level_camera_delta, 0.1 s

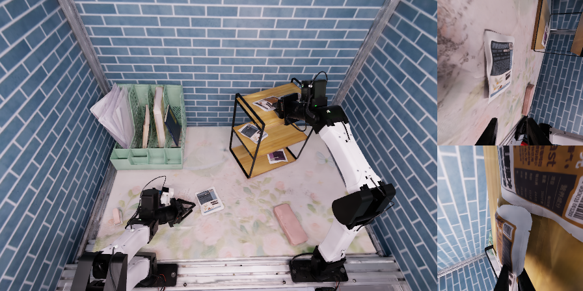R 227 527 636, -40 51 76, 24 86 -45, 8. L -93 822 361, 76 47 45, 39 -88 25, 29. Camera 898, 2 77 64, 100 -2 0

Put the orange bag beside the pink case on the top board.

R499499498500500500492 L500500500500500500501
